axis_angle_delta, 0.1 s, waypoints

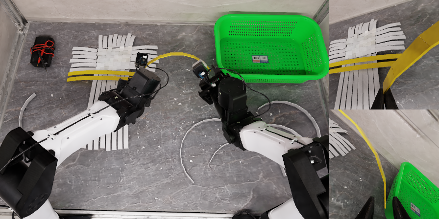R 447 -149 142, 93 19 -31, 33 -77 55, 25. L 419 83 114, 74 6 -68, -12 -97 -21, 1. Camera 4 -2 859, 40 -1 -92, 0 -100 1

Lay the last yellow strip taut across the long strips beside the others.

right position: 0.5 0.5 1.0; rotation: -0.13 -0.63 0.76 2.0; gripper: 1.1
left position: 0.0 0.0 0.0; rotation: -0.21 0.70 -0.68 0.6; gripper: 0.0
